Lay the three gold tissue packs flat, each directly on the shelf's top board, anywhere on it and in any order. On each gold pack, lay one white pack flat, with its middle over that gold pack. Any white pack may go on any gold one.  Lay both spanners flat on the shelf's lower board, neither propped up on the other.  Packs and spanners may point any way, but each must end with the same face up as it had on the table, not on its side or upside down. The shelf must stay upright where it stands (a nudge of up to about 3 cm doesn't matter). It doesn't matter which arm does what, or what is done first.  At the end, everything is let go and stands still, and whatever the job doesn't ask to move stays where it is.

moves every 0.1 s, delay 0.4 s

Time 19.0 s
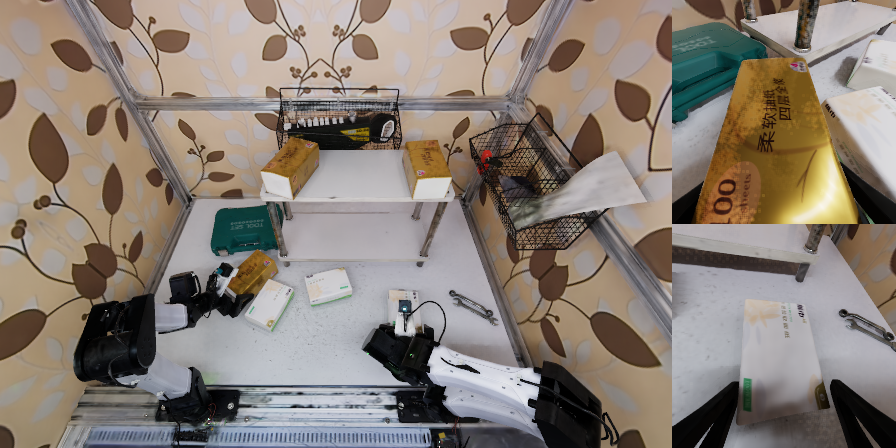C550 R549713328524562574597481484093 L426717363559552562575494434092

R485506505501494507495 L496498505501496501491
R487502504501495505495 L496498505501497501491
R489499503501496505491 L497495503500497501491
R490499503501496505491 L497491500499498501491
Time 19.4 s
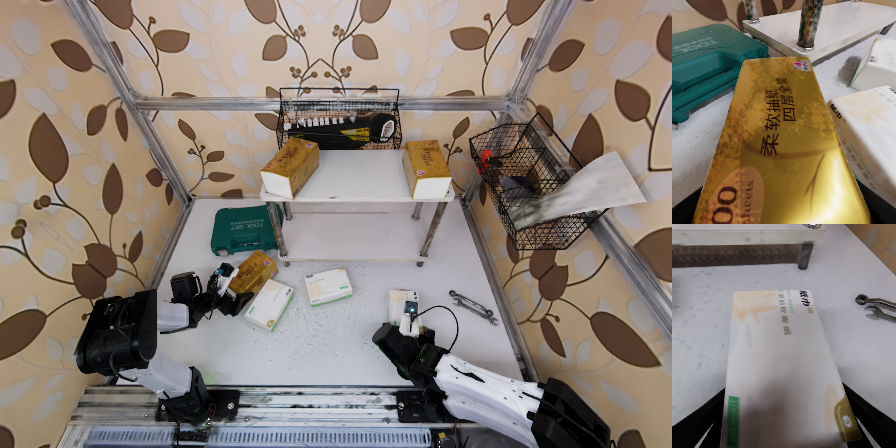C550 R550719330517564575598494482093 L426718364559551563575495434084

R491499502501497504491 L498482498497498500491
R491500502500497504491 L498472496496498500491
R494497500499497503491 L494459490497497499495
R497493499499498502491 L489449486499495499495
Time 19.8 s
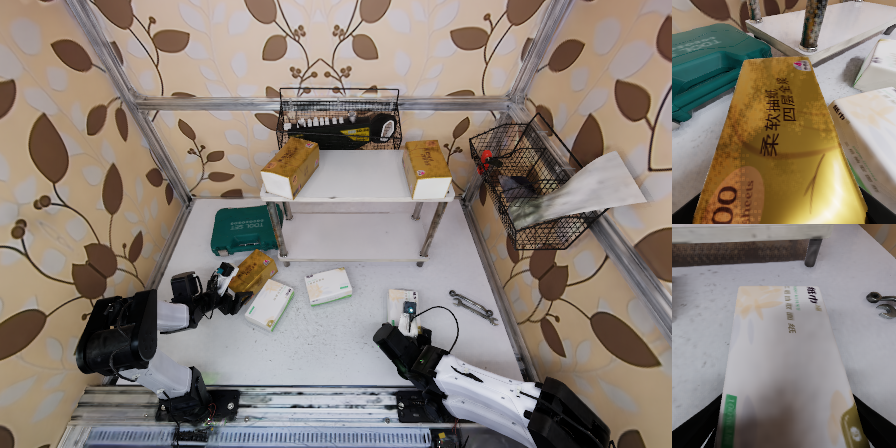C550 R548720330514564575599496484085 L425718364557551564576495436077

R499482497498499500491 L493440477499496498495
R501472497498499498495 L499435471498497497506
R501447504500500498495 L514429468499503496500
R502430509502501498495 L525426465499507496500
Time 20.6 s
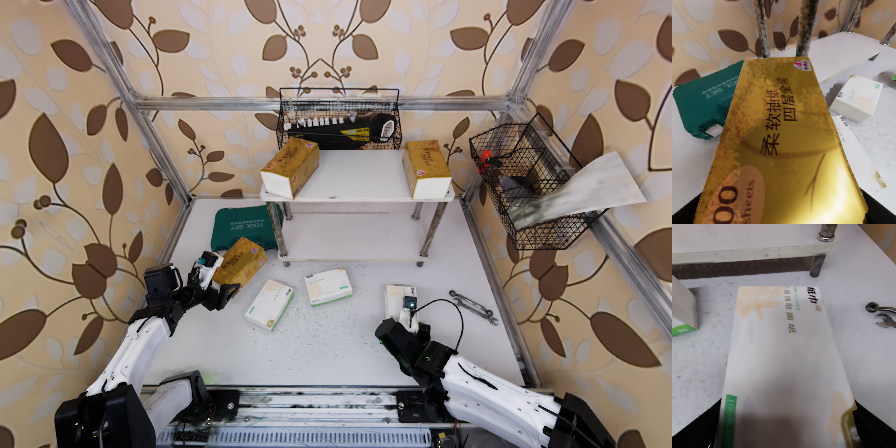C550 R546710331509565575599500488079 L424689355553550569580498440076

R512416502503494495500 L554425490502516495500
R510417501503493495500 L552429497501514495500
R508419501503493495500 L551431504501509496500
R507420501503492495500 L551430509503506496500
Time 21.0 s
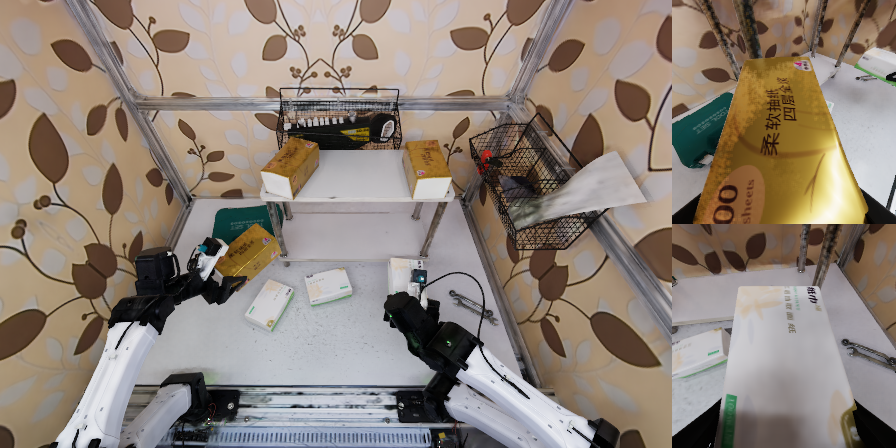C550 R546685335508560580599503488079 L437667349563546562570499429076

R507420503504492496500 L551432516504501496500
R506420504504492496500 L549433523504497496500
R505421506506492497500 L548440534503489497500
R503423509506492497500 L546446542502483498500
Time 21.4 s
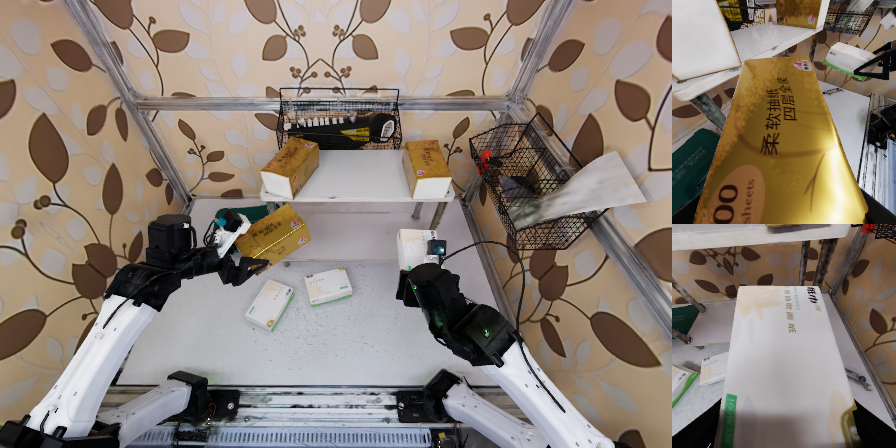C550 R549653337504554584600503493079 L459643348578543547553497415076

R503431519506494498500 L544455548502477498500
R503435528505495498500 L540462552502474498500
R503449544502495498500 L537471555504472497500
R502460554501495499500 L535477557505472496500
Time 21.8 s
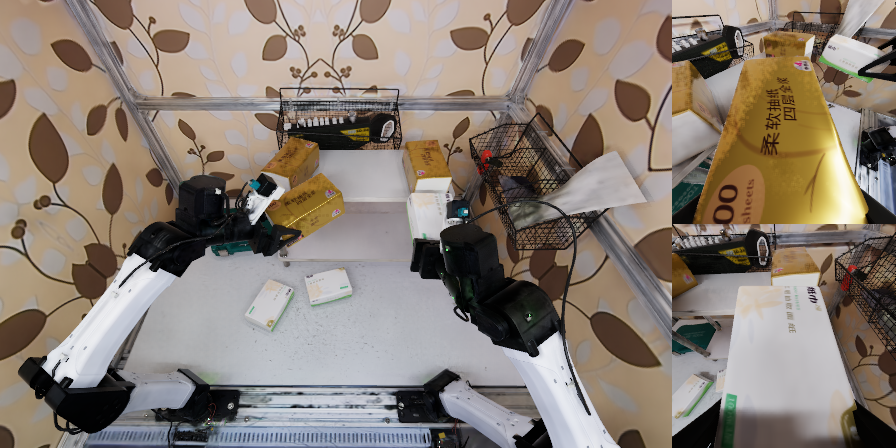C550 R552626340501548588600502497079 L479625355579540546551498414076

R503475564500494499500 L528490558505475496500
R502484568501493499500 L521499558505478495500
R503491565503493499500 L510507550504484496500
R502493560506493499500 L504508541504488496500
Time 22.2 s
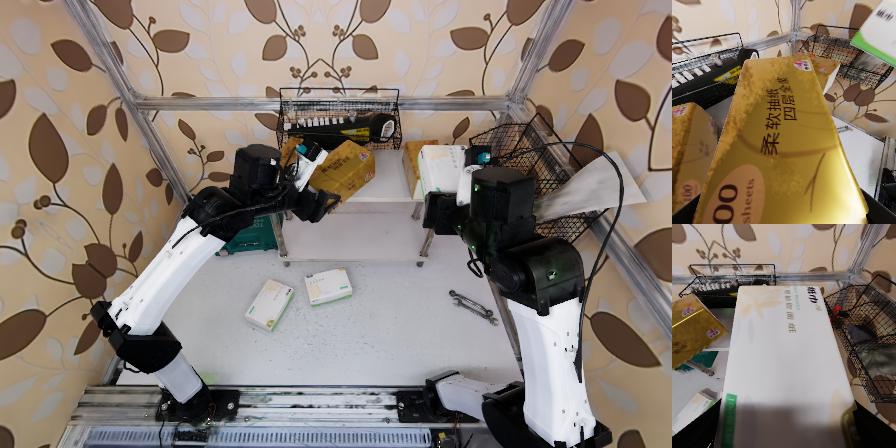C550 R555605352502542591600501497079 L498617371570540560566499425076

R499500542506494500500 L501497528506493495500
R496500531507495500500 L499485520508495493500
R495495516508496500500 L497478515508496493500
R496484506510497501500 L496479511507497494500
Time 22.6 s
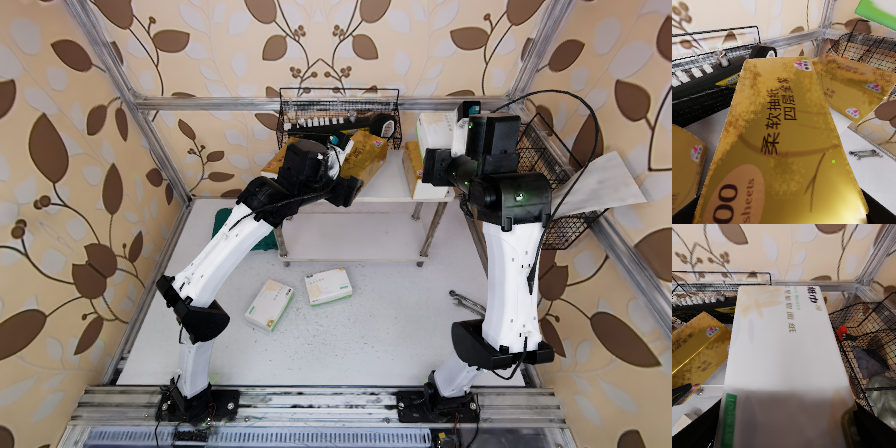C550 R558603374502545589600500498079 L508623386559540570577499436076

R498473498512498501500 L496478509507497494500
R499468495513499501500 L495479509507497494500
R500471495511500501500 L495480508506497495500
R500477497509500501500 L495481508506497495500
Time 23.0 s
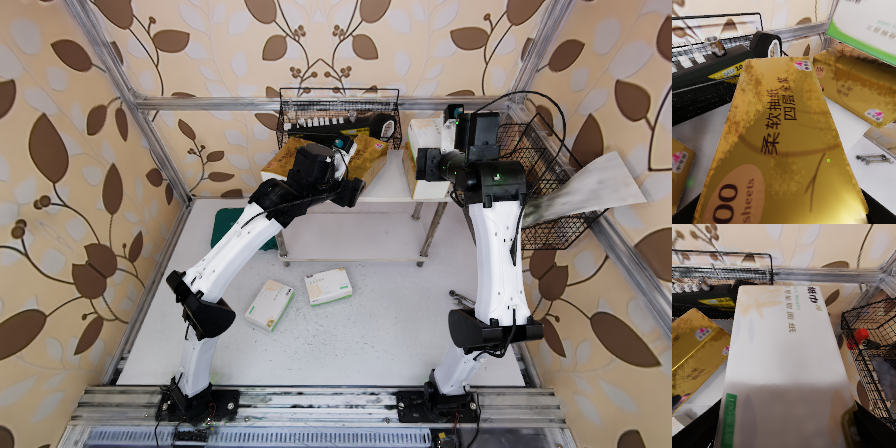C550 R558613387498552586600499503079 L510629391556542572579499439076

R500480499508500501500 L494480506506497496500
R499482498507500501500 L496482504505498496500
R500485498506500501500 L497486501503499497500
R500489497504500500500 L499489498
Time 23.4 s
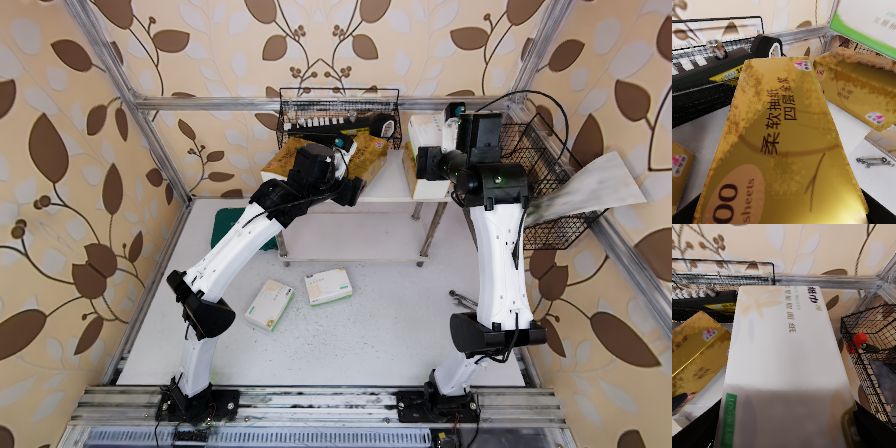C550 R558610386498548588600499503079 L510628392556540572579499439076

R499494499 L499492498
L499496498
hold
R501503501 L500502498
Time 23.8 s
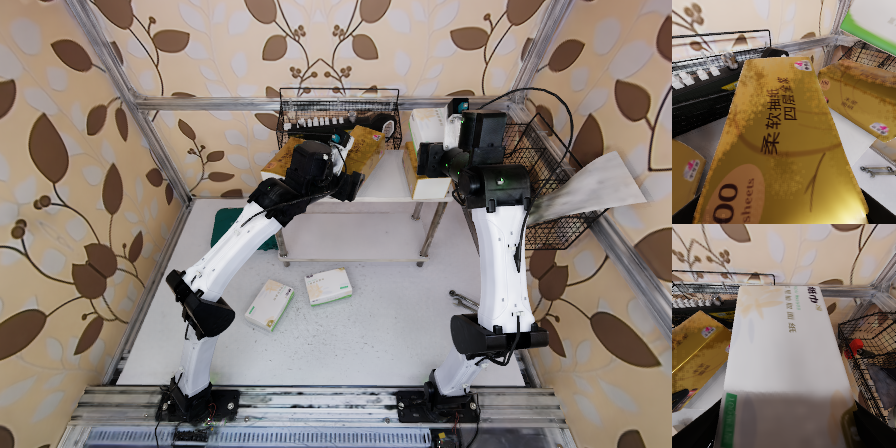C550 R558607387497544590600499503079 L509626394555536575581499441076

R501504502 L500502498
R500504502 L500502499
R500504502 L500502499
R500504501 L500502499
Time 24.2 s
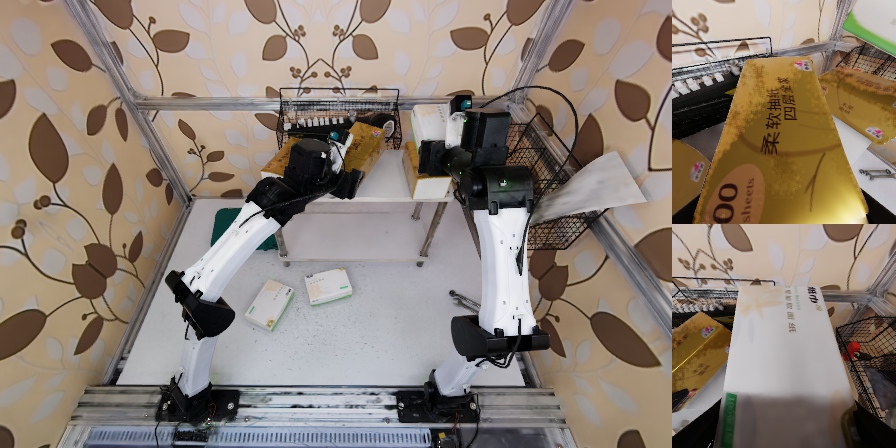C550 R558605386497541591600499503079 L509623393556534576581498441076

R501504502 L500502499
R500504501
R500504502 L500502499
R500503501 L500502499
R500506502 L500504499
R499509503 L500507500
R499515505 L501509501
R500513503 L501506501
R500507500504500501514 L501502501503500497514
R500500497506500501500 L501506501503500498500
R500500497505500501500 L502508502
R500502499503500501492 L502510503501500500492
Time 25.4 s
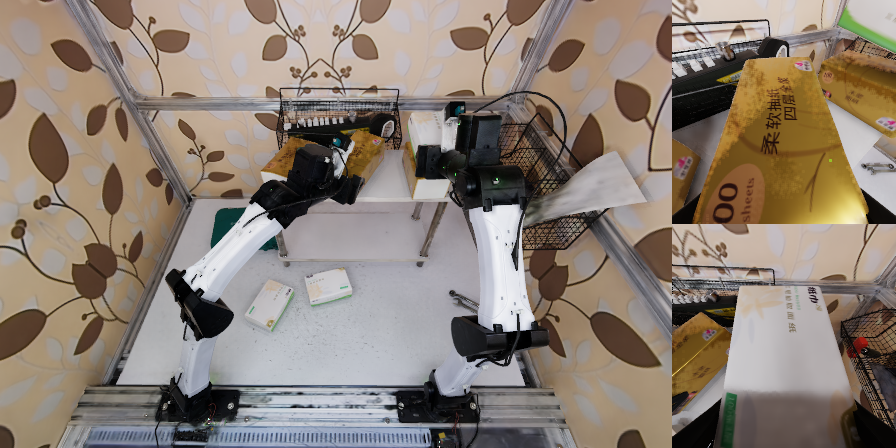C550 R558610388497545589600499503079 L509629394555538574581499441076

R500501499502500501495 L501507502
R500500498 L500505501
R500499496500500500507 L499505500500500502511
R500499495500500500506 L499505500499500502511
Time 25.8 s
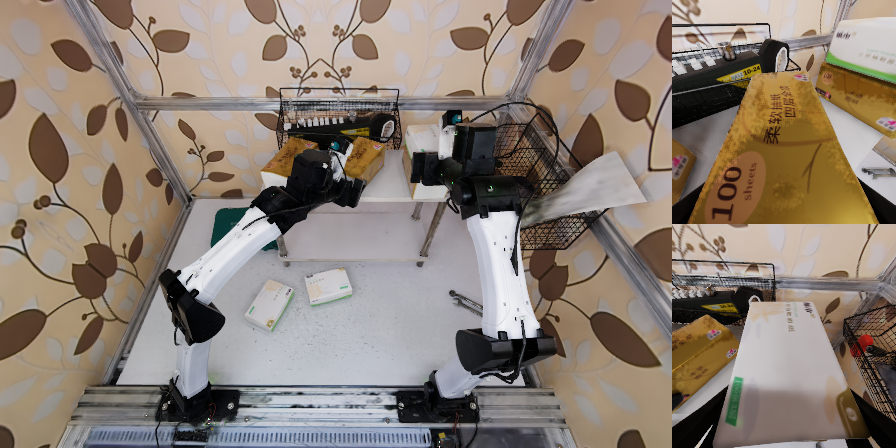C550 R558614388497543590600499503091 L510630394556534576581498441088

R500499489 L496505496499500503507
R501499483 L494507492498500503500
R502497470 L487506482498500503500
R502494460 L482503475
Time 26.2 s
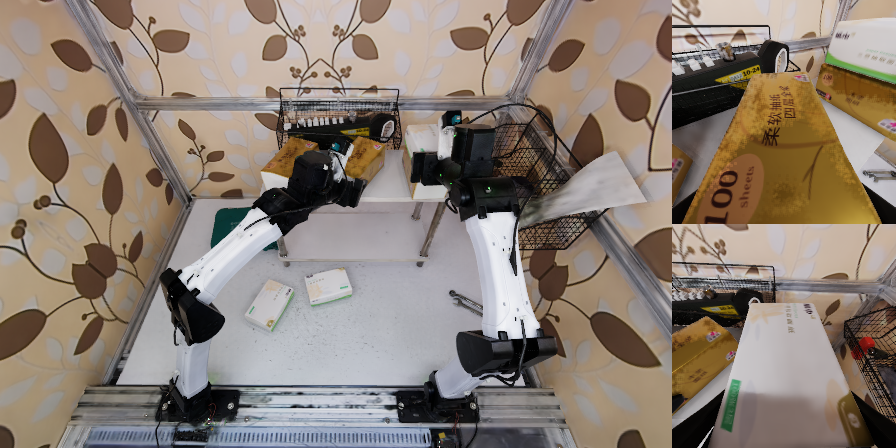C550 R557615389497542591600499503091 L510630394556532576581497441089

R505497448499504504500 L478497468
R508504439496509507500 L477491465
R514523438493519515500 L479498456502501504500
R517539442491528522500 L481509448501502507500
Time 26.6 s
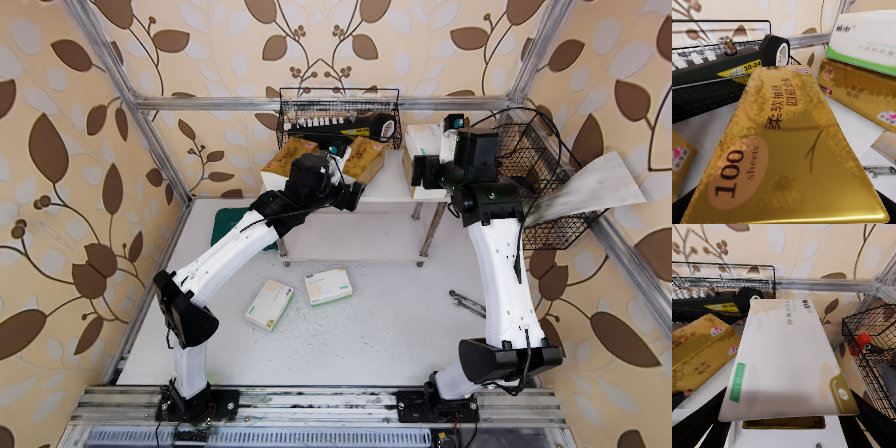C550 R558614385497541591600499503093 L507632392556535575581498441092

R521554451491534526495 L475529446498502510500
R524558459493537528495 L468542450495502511500
R527559465496539527491 L459555460492501509500
R528556467499540527491 L456561466489501508500
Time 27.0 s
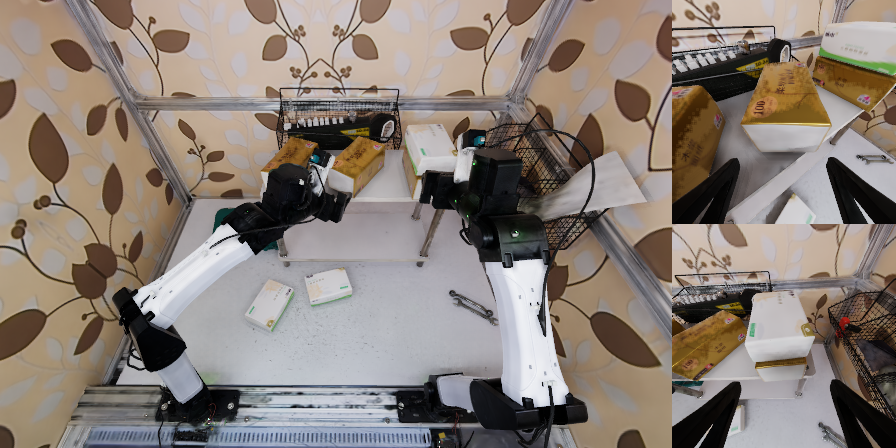C550 R560612366501539592600508495093 L499629379556534576581499441092

R528554470502541526491 L456565471487500505500
R529553472504541525491 L457565474486500503500
R531556477504541524491 L457568475485499501500
R533557480503542522491 L459568474484499499500
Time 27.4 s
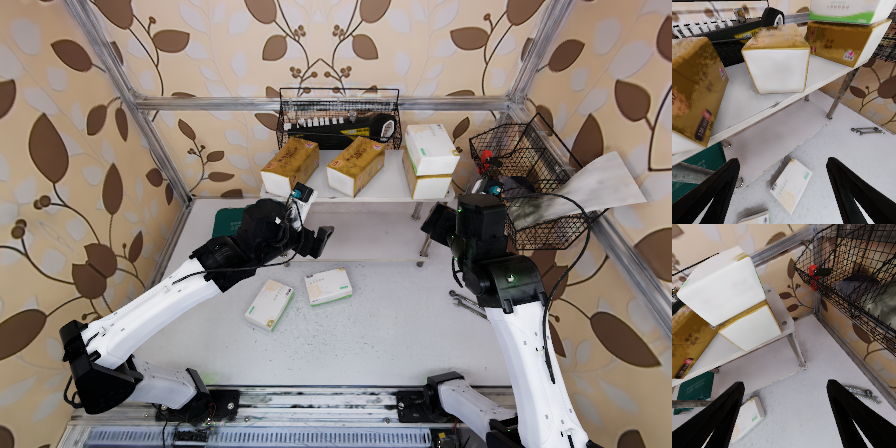C550 R564629353518547586588531465084 L487640362555541573580502440092

R536558484501542520491 L460568474484498498500
R538559487498542518491 L461568474485498497500
R541564490494542515491 L462568475486496497500
R539567493490541513491 L463569476486495497500
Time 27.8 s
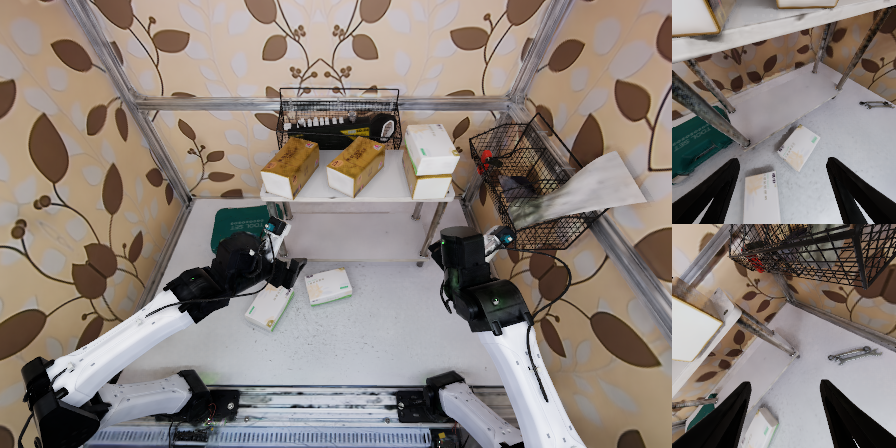C550 R570647345535553577560551438070 L470659353551551570582497442092

R538569496486539512491 L469565480488495496500
R537567496484538512491 L474561483490495496500
R535564498482535512491 L486551490492498496500
R532561499480533513491 L496542495494500496500
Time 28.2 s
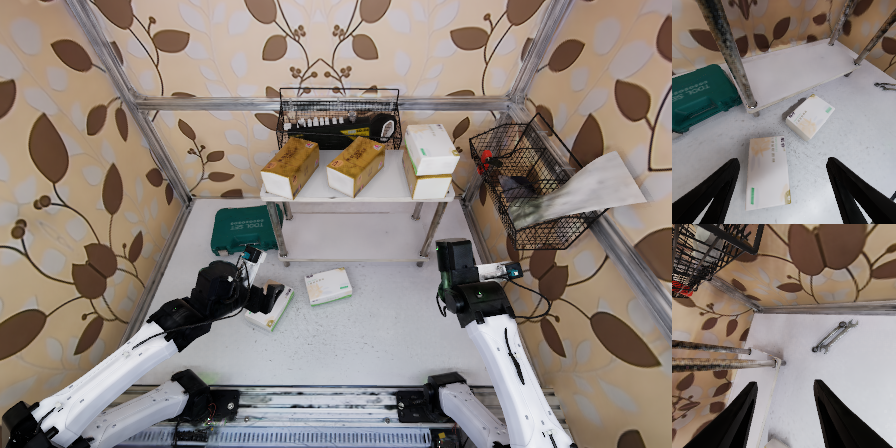C550 R579662343549561562525558422059 L455677346547557567585490448092

R526551501478529514491 L504528499496501497500
R522542502477526514491 L506521500497502498500
R515530500476521513491 L506513500497502499500
R510522496475517512491 L504509499497502500500
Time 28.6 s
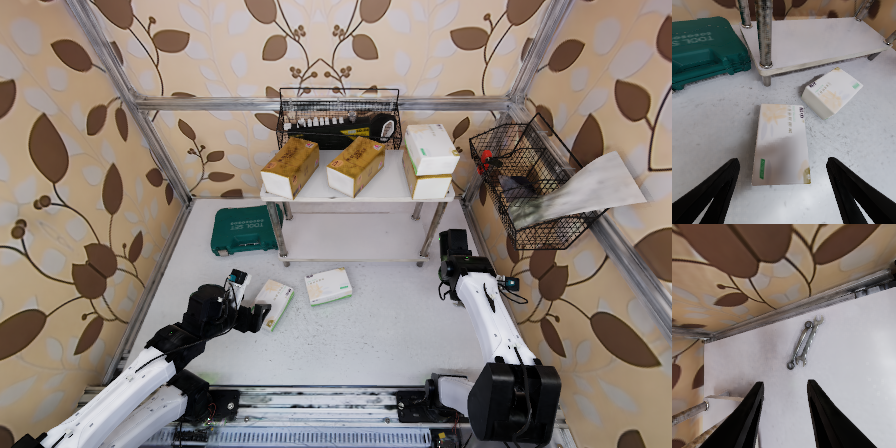C550 R593688345558578522481539410043 L444698340543562566589482458092

R504521492477513510491 L503509497496502500500
R501524487478510508494 L502510495496502500500
R497523479481506506500 L502511495495502501500
R495519477485504504500 L502512494495502501500
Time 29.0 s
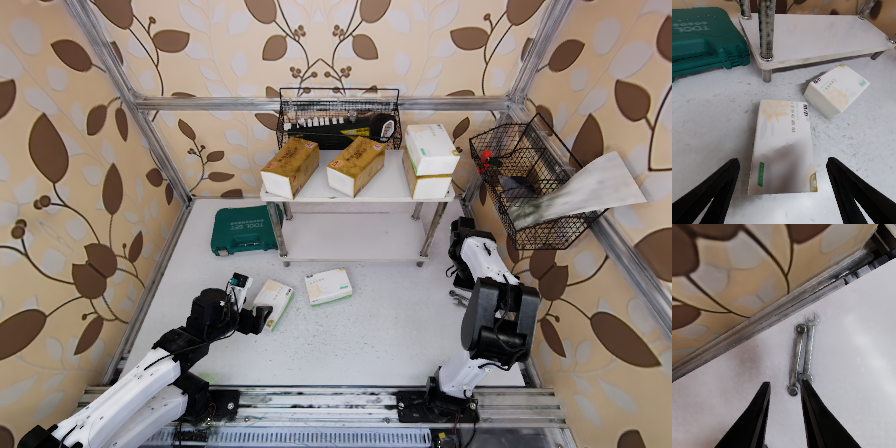C550 R601701352551586496456522413032 L444702341544561566589481458092

R495508478488502502500 L501510495495502501500
R496504479489501502500 L501508495496501501500
R496504479489501502500 L500505496
R496504479489501502500 L500504497
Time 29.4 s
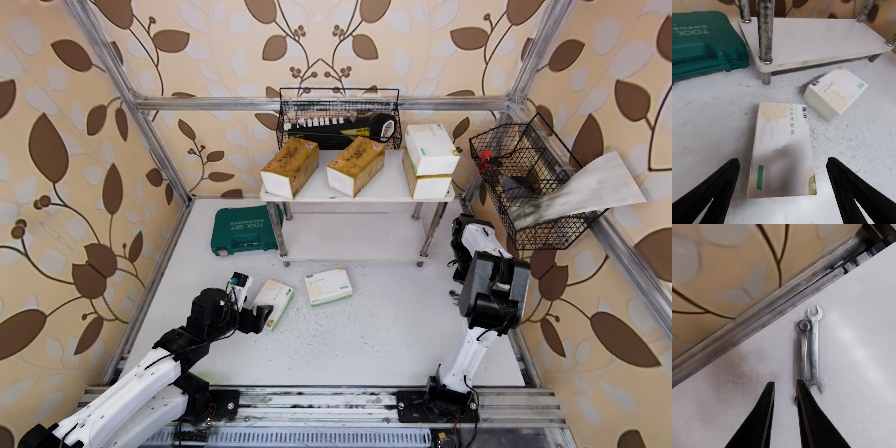C550 R604709356543588480445508417023 L444702342545560566588480458092

R496504479489501502500 L499503498
R496504479489501502500 L499502498
R496504479489501502500 L499502499
R497503481490500502500
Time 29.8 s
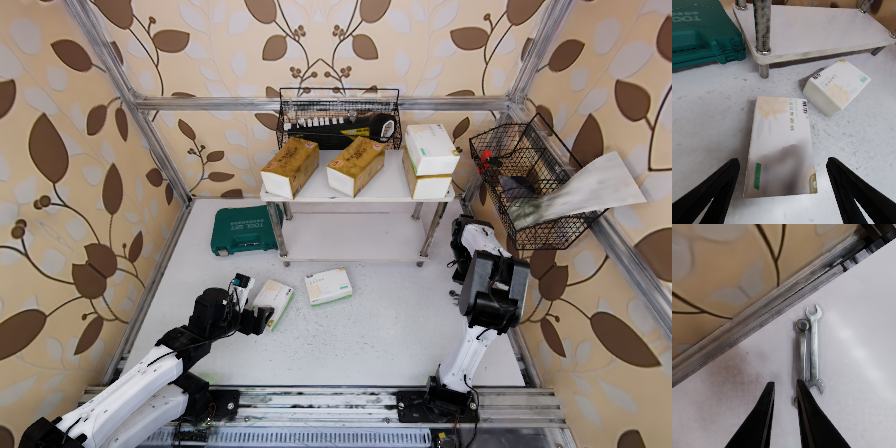C550 R604710356542588480445507417023 L445704341545562564588479458092

R498501486493500501500
R499499491496500500500
R500498496
R501498499
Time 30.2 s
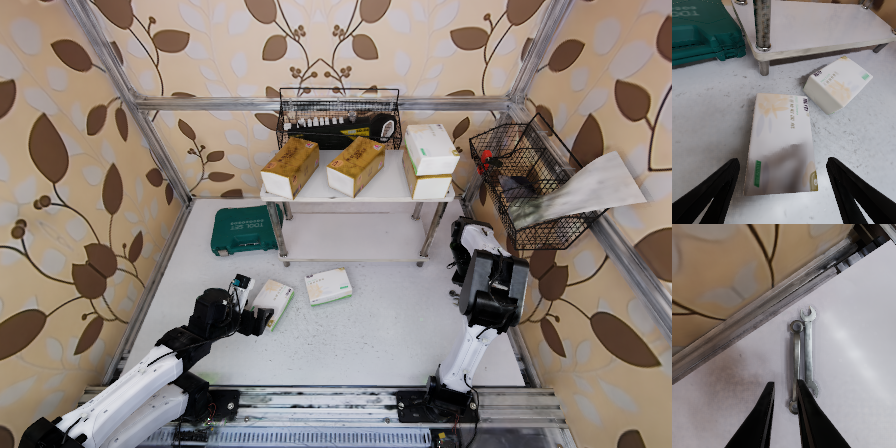C550 R603711353541588475444503417023 L444705340545564563588479458092

R501498500
R501498501
R501498502
R501499501
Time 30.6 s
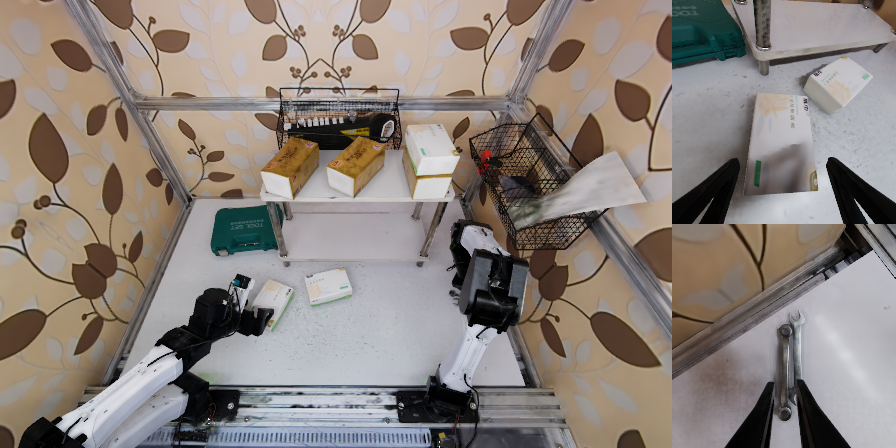C550 R603711350540587471444498417023 L444705340545564563588479458092

R501499501
R501499501
hold
hold
hold
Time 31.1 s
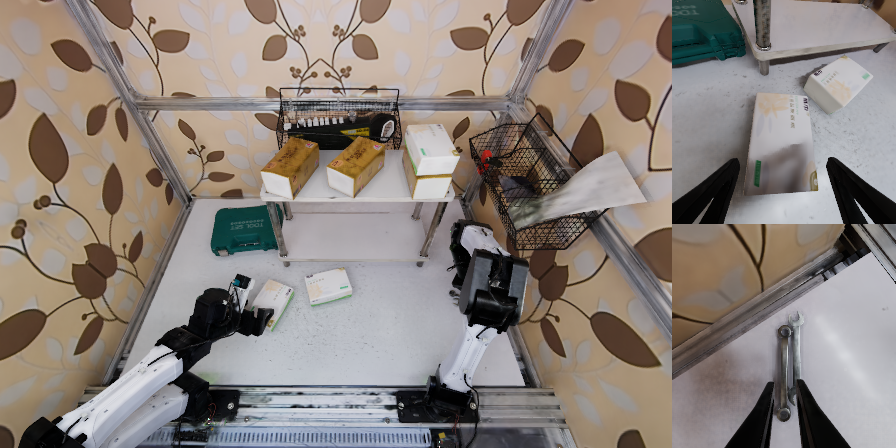C550 R603711350540587471444498417023 L444705340545564563588479458092

R501502502500501500500 L501501502
R502506502501502500500 L502502503
R502512502 L503503505501499499500
R502517502501503500500 L503503508
R501523502 L503503508503499499500
R501525502 L503502508504499498500
R501523503 L506504508505499498500
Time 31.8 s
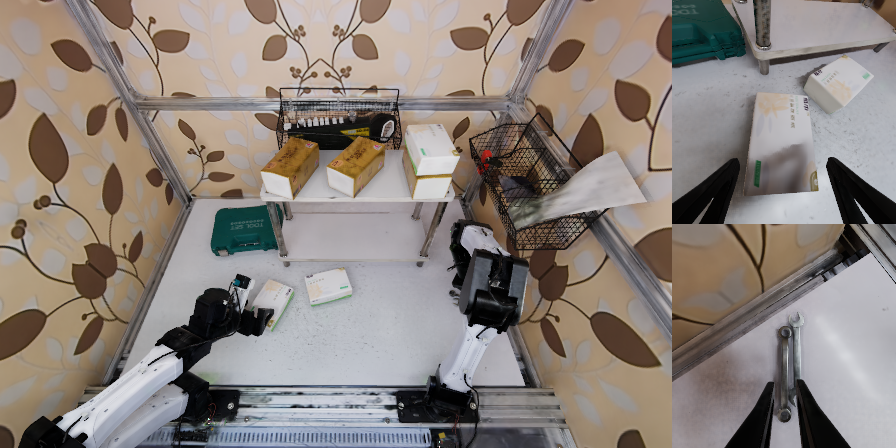C550 R603711350541587471443499418023 L445705340545564563588479458092

R501520503 L510505508506499497500
R501516504 L512507509506499499500
R501514504 L510507512506498500500
R501511503 L506506516509497504500
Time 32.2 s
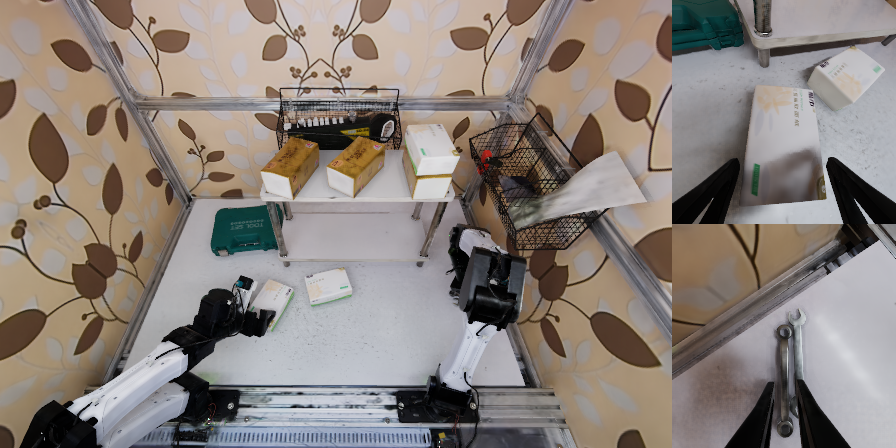C550 R603717350540586469442498419023 L445710341544566561589479459092

R501510502 L502505520512496508500
R500508501499500501495 L500506519512497511500
R500507501499500501495 L499506518513498512500
R500506501499500501491 L498503516511499510500
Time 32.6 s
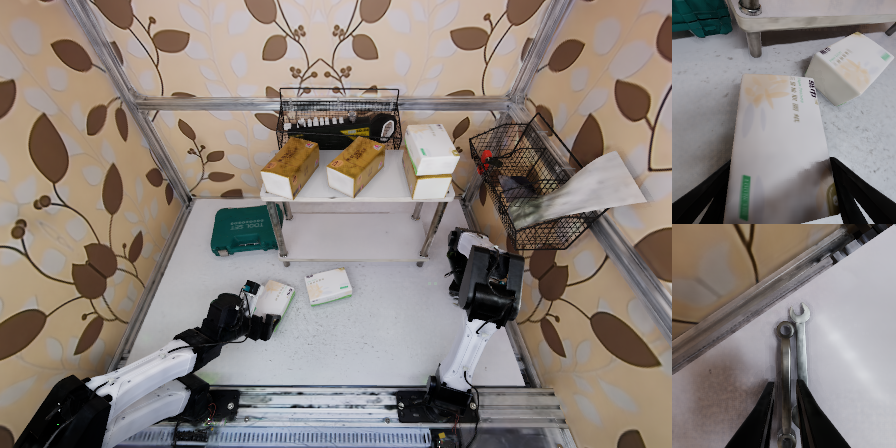C550 R603720350540587470442499419023 L448716341544567560588480457092

R500504501500500501492 L498501512509499507500
R500504501500500501493 L497497510507498504495
R500504501500500501495 L498496507506499502495
R500497501500500501495 L498496505505499502491
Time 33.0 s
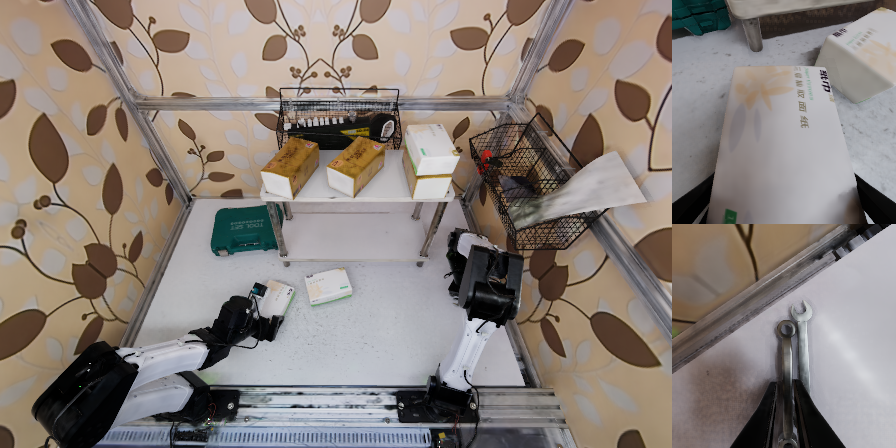C550 R603721350540587470442499419017 L449722343537568563590491457092

R500491501500500501495 L499496505504499502491
R499479499500495501495 L498496505504499502491
R497468497499491502506 L499496505503499502491
R494467493501478502500 L498494503502499502495
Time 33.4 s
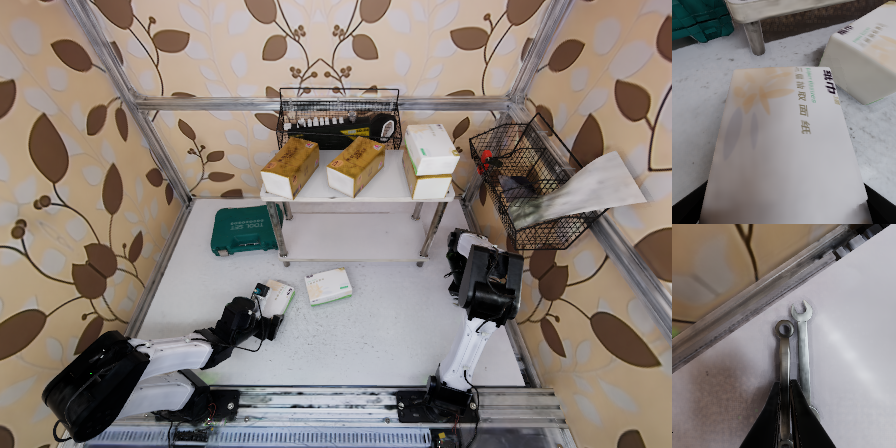C550 R603721350540587470442499419010 L448722345535567566590495457087

R492467491504468502500 L497493500500500502495
R485469489504459501500 L497486499499500503495
R481472496503453499500 L497479498498500503506
R475474507502449495500 L500458502501500501500
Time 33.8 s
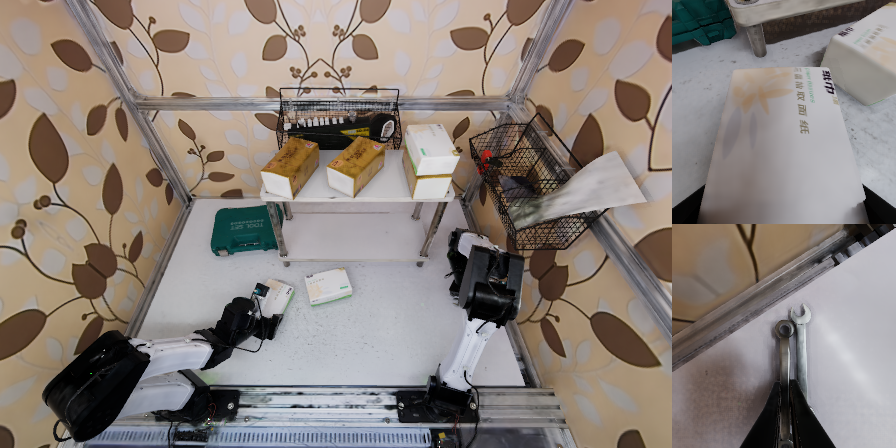C550 R603719349540587470445497417010 L448722345534566567590496457085

R472475512501448492500 L502441504503500499500
R468475517502448489500 L504424505506500497500
R465473520504448488500 L505416504507500497500
R460472523507449487500 L504415501507501497500
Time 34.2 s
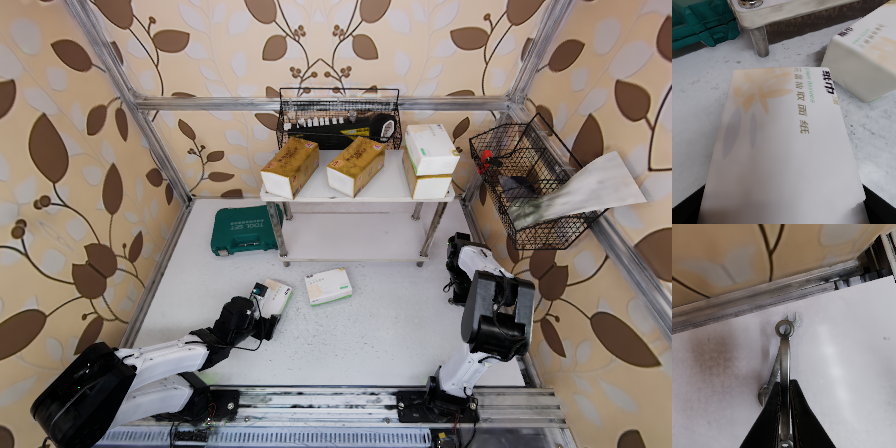C550 R598712343545588487478497402010 L447719344532567566591498458085

R456470527509450487500 L502415500506501498500
R451470531511451488500 L501415499505501498500
R448469533512452490500 L501413498505501498500
R445469536514453492500 L502413498505502498500
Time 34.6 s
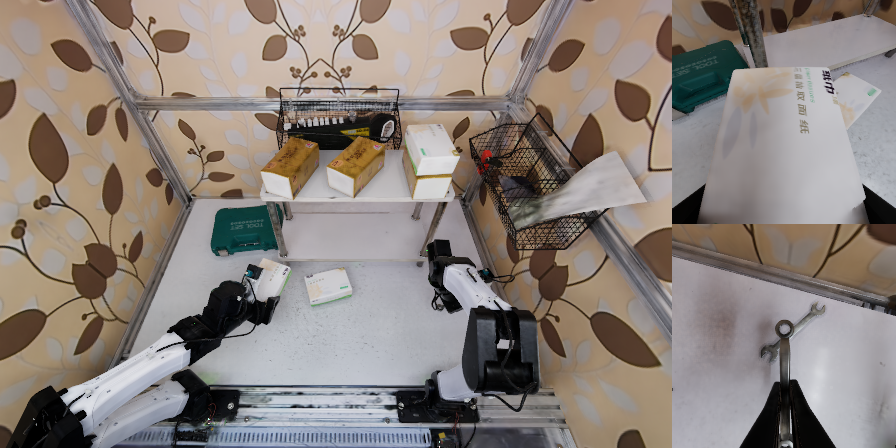C550 R588708343551586508524495403010 L449697348536559573590498457085

R440468540515453494500 L502415498505502498500
R436467547516453497500 L502418500505501498500
R432466553516453500500 L502419501505501498500
R430465561518454502500 L502419506505500498500
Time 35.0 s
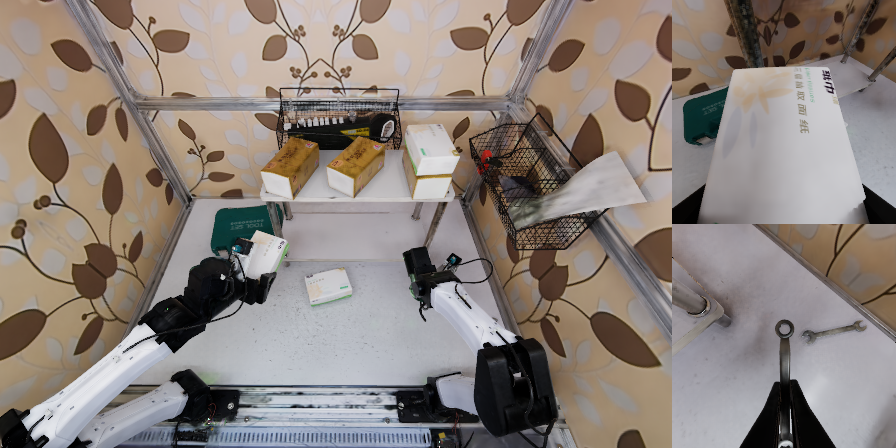C550 R571702350545579541573495431010 L451665350539549578590498456085

R427462569519454503500 L503420511506500497500
R427458577522457505500 L504425518506499497500
R428455581524459507500 L506430524505499498500
R438461577523466508500 L509439533504498498500
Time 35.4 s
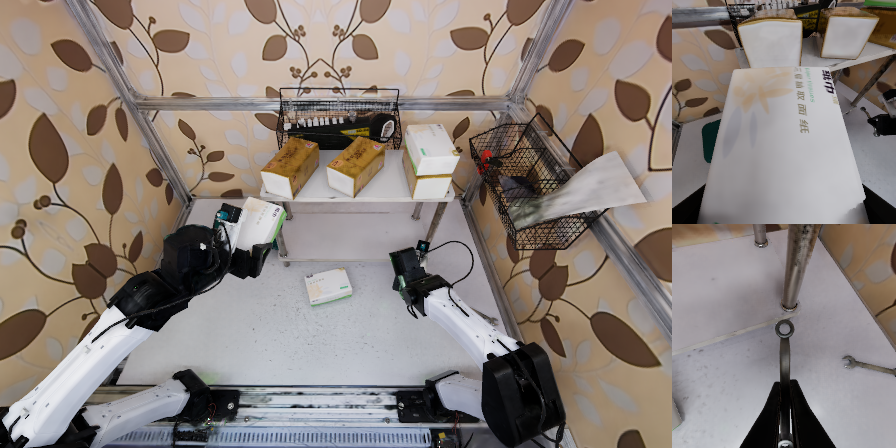C550 R556698359526574562595494468010 L454637353542541581589498455085

R447467572521473508500 L511445539504498498500
R460474562518481507500 L514458545504499498500
R467478554516486506500 L515464548505499498500
R474476542515490506500 L517476549506501497500
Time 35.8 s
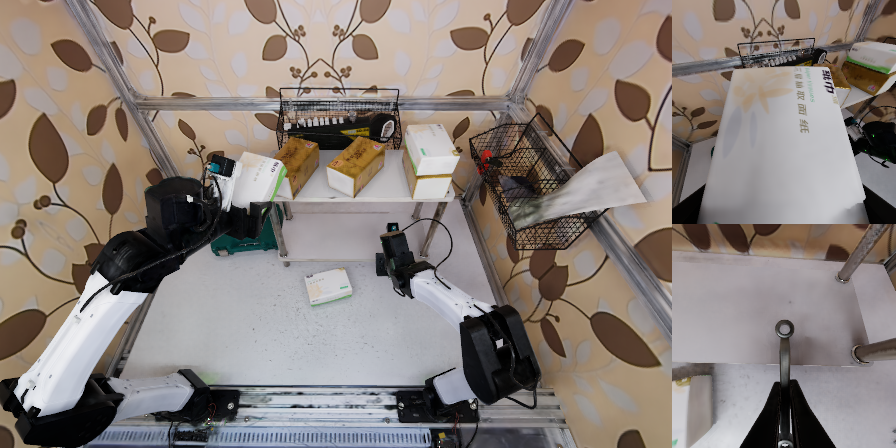C550 R539698378500570571600496505010 L457611361542533585590499456085

R480474534514493506500 L518484549507501497500
R484472525513495506500 L515498539505502497500
R487474519511496506500 L513500531506502497500
R488474514510496505500 L507498516505503496500
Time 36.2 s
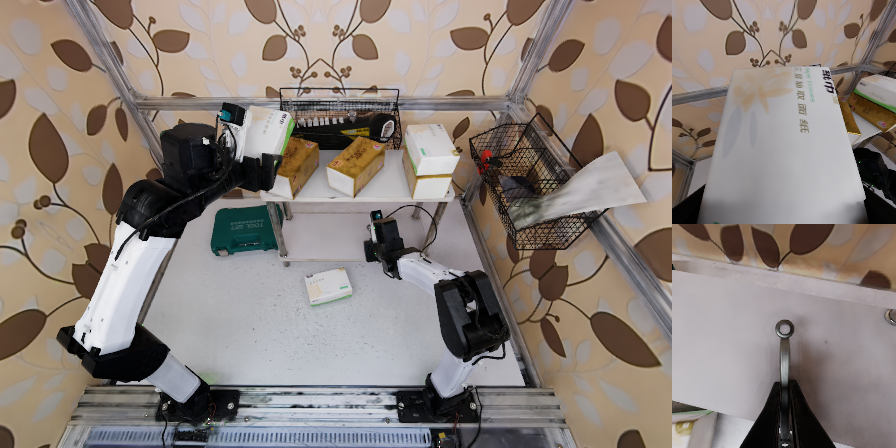C550 R530701393487567573598496520010 L463598379538527588592499460085

R489475513510496505500 L504492508506503496500
R489475513510496505500 L501486503506503495500
R489475513510496505500 L499481499506502495500
R490476512509497505500 L498477496507502495500
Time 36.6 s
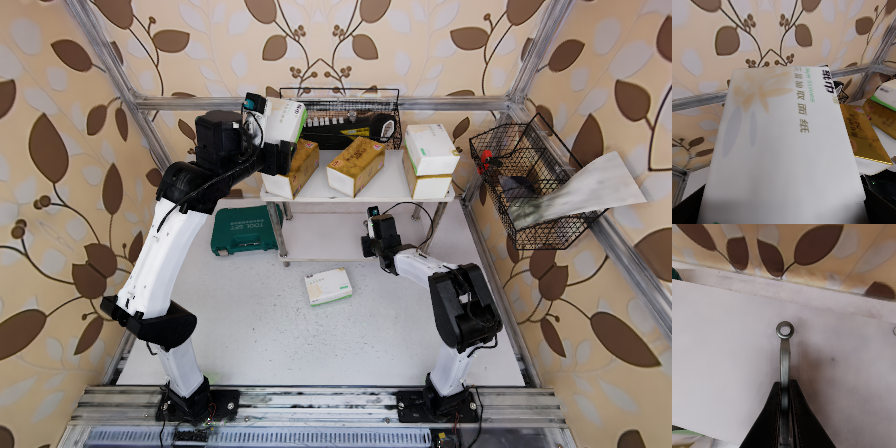C550 R528701397486564575598497522010 L468602392537528588592500461085

R492479510508498504500 L497478495506502496500
R495484507505499502500 L497479495506502496500
R498491503503499501500 L497480495505502496500
R499495500 L497481494505501496500
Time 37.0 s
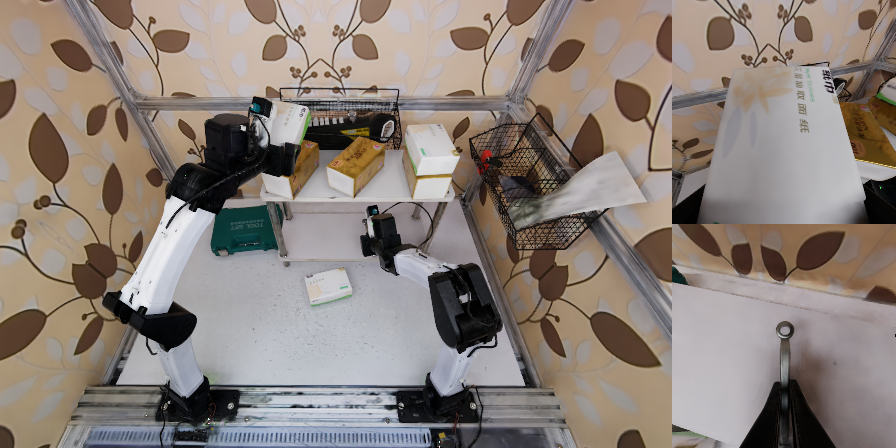C550 R527699398483562576597498523010 L470605395538529588592500460085

R500498499 L497483494504501497500
L497485493504501497500
L497488495503501498500
L498493497
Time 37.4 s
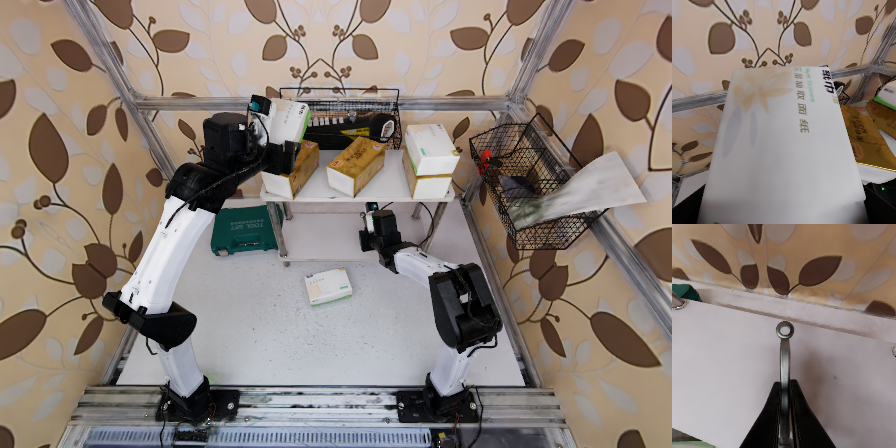C550 R525695401480557580597499525010 L470604396539527588591500460085

hold
L502506503
L502507503
L502507503
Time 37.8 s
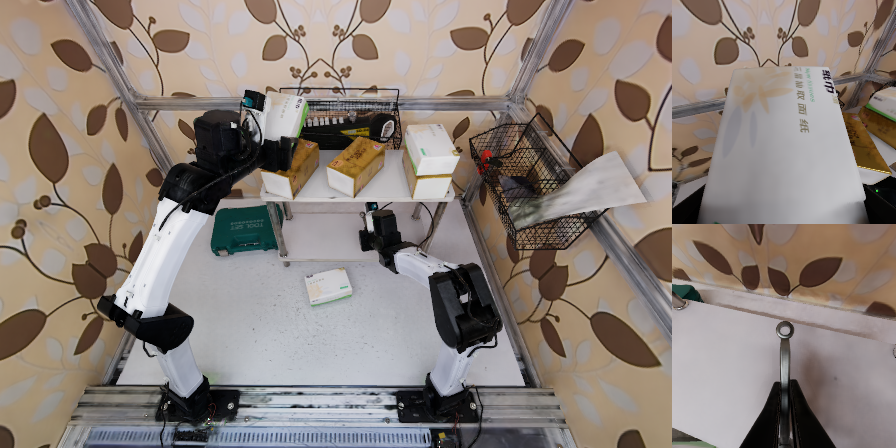C550 R525695401480557580597499525010 L469600394541522589591499458085

L502507503
L502506503
L502506503
L502506503
L502506502
R501502499 L502506502
R500502499 L501505502
R500502499 L501505501
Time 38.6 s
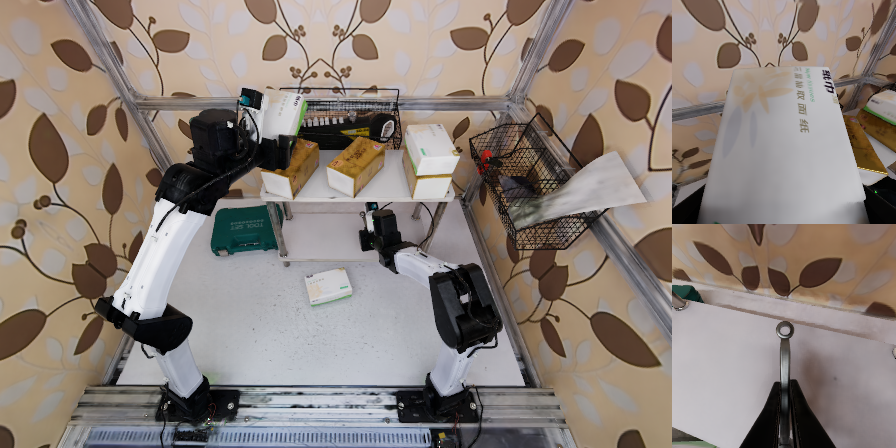C550 R525695401480557580597499525010 L468598393541520589591499458085

R500502499 L500503500
L500502500
hold
hold
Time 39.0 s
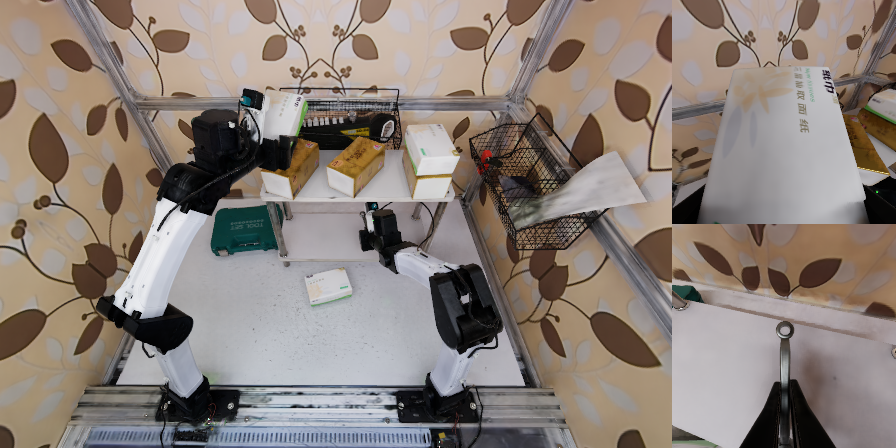C550 R525694401480557580597499525010 L469599394541521589591499458085

hold
R500505500 L501505501
R500507501 L502509503
R499514504 L502515505
R498520506 L501512504504499498500
R498526509 L499506501507499496514
R497533510 L498499499509499495500
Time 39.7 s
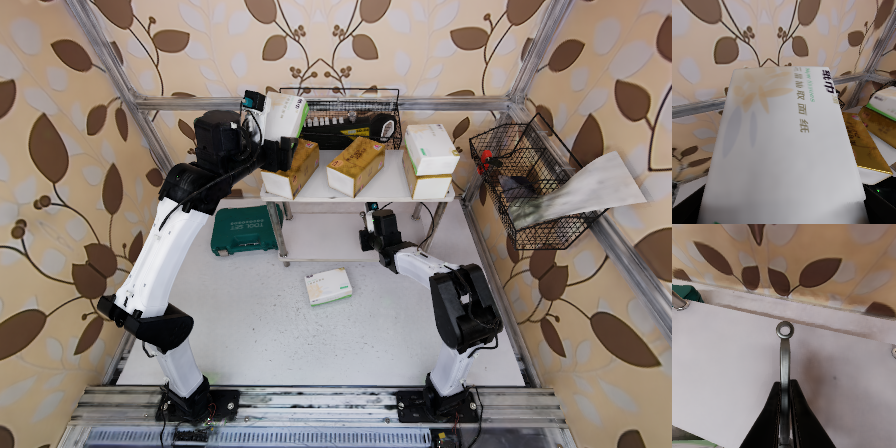C550 R525695401480557580597499525010 L469600394541522589591499458085

R498532508 L497504500505500497500
R499525507 L499503502504500498500
R500520505499500500517 L498495500504500498500
R500520503498500499517 L496489497504499498500
